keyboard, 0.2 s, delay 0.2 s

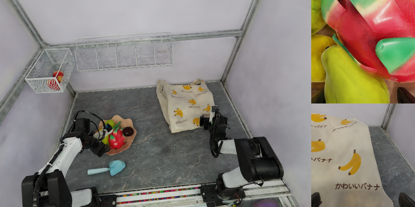R 307 776 524, 17 34 92, 98 -13 -14, 96. L -311 798 366, 18 93 33, 75 8 -65, 83. Camera 873, -2 78 63, 100 3 0

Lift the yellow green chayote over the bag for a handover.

L> a1 w1 x19
